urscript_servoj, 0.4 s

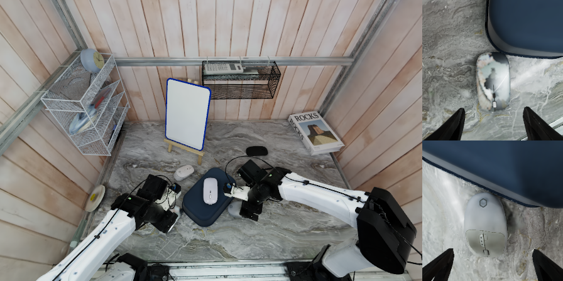R joints 42 92 59 -45 -4 -29, 227 -83 69, 9 19 -98, 95 -32 2, 89. L joints -21 60 38 -53 4 14, 182 225 82, 20 -15 -97, -59 -81 0, 67. Camera -48 62 800, 63 -1 -77, -2 -100 0
servoj([0.7402, 1.6110, 1.0284, -0.7839, -0.0722, -0.5117]) # right
rq_move(2) # right
servoj([-0.3586, 1.0532, 0.6555, -0.9220, 0.0638, 0.2519]) # left
rq_move(65) # left

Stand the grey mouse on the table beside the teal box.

servoj([0.7474, 1.5828, 1.0434, -0.8095, -0.1227, -0.5771]) # right
rq_move(0) # right
